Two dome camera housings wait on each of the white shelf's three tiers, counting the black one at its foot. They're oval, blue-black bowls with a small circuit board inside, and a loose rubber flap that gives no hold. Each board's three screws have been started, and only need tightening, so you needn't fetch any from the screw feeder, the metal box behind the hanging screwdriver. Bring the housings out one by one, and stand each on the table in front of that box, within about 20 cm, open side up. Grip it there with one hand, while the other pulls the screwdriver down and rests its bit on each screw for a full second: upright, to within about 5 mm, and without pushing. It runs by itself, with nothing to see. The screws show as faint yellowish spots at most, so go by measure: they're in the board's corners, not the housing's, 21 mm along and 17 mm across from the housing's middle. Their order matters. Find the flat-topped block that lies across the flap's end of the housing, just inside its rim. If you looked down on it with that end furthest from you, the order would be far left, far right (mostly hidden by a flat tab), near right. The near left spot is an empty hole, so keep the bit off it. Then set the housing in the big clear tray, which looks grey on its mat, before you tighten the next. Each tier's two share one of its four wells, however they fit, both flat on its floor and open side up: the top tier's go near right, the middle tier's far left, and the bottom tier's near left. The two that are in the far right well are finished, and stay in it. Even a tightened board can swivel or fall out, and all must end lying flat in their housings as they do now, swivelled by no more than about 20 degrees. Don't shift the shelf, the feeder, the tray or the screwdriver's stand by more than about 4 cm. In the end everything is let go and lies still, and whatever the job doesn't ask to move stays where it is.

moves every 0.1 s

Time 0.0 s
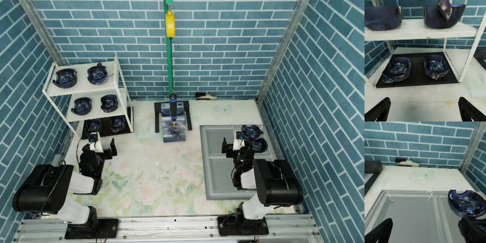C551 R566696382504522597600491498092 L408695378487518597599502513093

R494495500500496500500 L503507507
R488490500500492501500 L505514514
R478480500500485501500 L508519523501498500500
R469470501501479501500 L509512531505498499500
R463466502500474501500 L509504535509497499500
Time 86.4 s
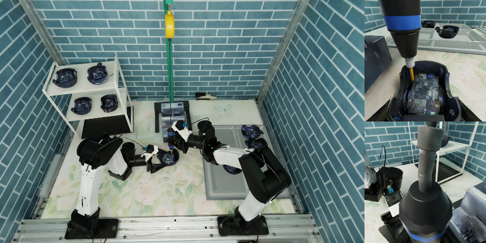C551 R486680371410526535536501593033 L484717364596517520521500402076

R502487499505500502490
R501489501505500502490
R500493501503500501490
R500496501
R500497501
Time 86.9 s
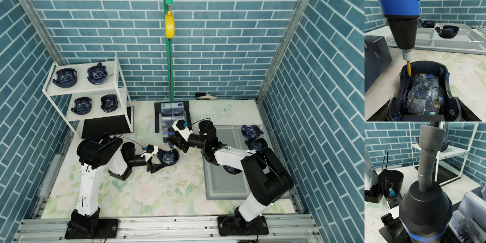C551 R487678371410523536536498593033 L484717364596517520521500402076

R500498501
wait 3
R502500500
R504500500
R504500500
R503501499
R501502498
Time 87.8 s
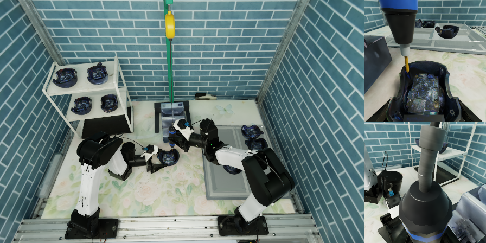C551 R488677372409522536536497593033 L484717364596517520521500402076

R500503498
R500503498
R500503498
R501505498497500498490
R501507497496500498490
R501509497495500497490
R501511497495500497490
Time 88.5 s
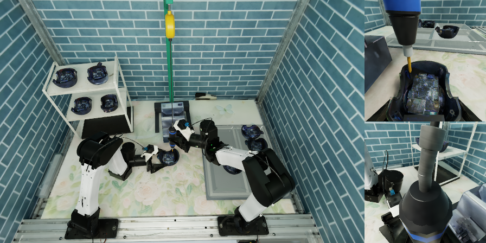C551 R488678371410523536536498593033 L484717364596517520521500402076

R501511497495500497490
R501509498496500498490
R500508498496500498490
R500507498497500498490
R500507498497500498490
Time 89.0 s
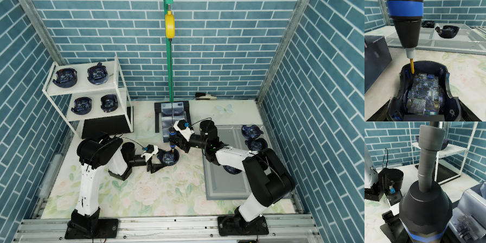C551 R488679371410525535536499593033 L484717364596517520521500402076

R501507499497500498490
R501506499497501499490
R500505500
R500503500
R501502501
